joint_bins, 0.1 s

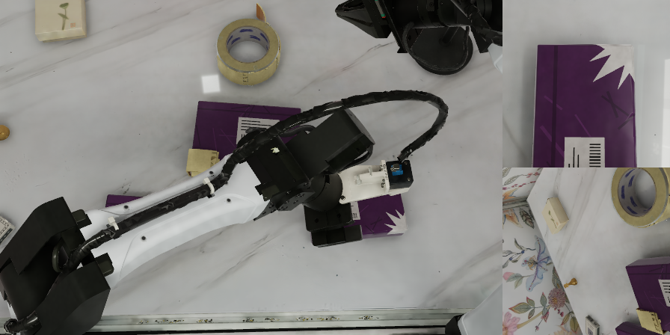R joints 10 102 107 -54 -35 59, 427 -129 283, 41 66 -63, -39 -50 -77, 0. L joints -60 114 93 -39 15 23, 218 -146 110, 3 -53 -85, -100 -5 -1, 92. Camera -1 5 851, 35 -1 -94, -2 -100 0

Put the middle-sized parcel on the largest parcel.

128 128 128 128 128 128 0 127 133 126 134 128 128 250
